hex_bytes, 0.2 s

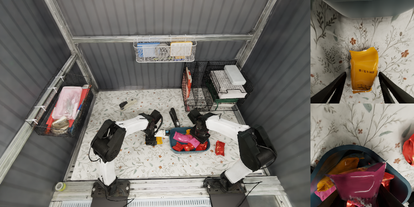R 254 824 379, 11 99 8, 67 -1 -74, 49. L -31 848 386, 14 99 1, -1 2 -100, 72. Camera 879, -2 78 63, 100 2 0

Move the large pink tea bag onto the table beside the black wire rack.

8057FE7E680D7FE801EDE7FB7FE8058008008002BC
